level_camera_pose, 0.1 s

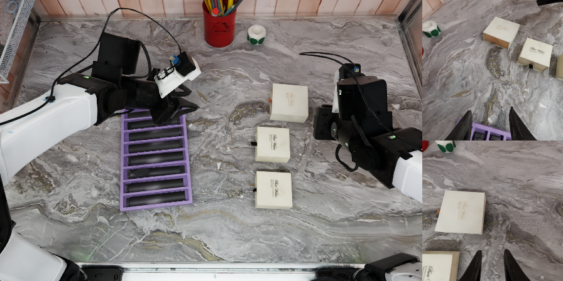R 254 581 318, 5 74 68, 100 -1 -6, 27. L -56 567 349, 75 61 27, 35 -2 -94, 43. Camera 693, -1 92 40, 100 1 0
R563645330505574568600499494027 L486642337575561527535498406043

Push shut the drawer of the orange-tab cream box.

R564638331503567574600500496027 L479640335572562532542498409043
